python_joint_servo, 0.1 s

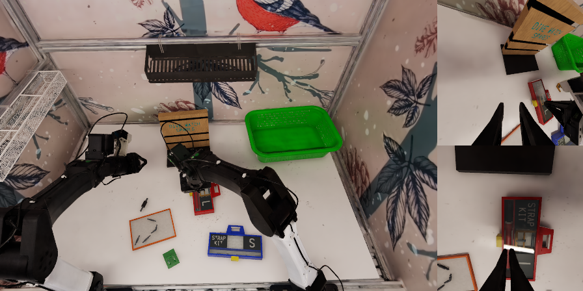R joints 46 126 102 -50 8 36, 357 28 63, 28 9 -96, 15 -99 -5, 3. L joints -4 89 60 -19 20 -13, 408 218 151, 59 -39 -70, -12 -91 40, 25. Camera -116 -58 876, 63 0 -77, -2 -100 -1
right.servo_j([0.805, 2.202, 1.782, -0.873, 0.145, 0.636])
right.gripper.move(0.003)
left.servo_j([-0.075, 1.553, 1.042, -0.326, 0.356, -0.228])
left.gripper.move(0.025)

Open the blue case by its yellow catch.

right.servo_j([0.774, 1.996, 1.496, -0.700, 0.049, 0.441])
right.gripper.move(0.026)
left.servo_j([-0.149, 1.489, 0.952, -0.270, 0.281, -0.277])
left.gripper.move(0.031)
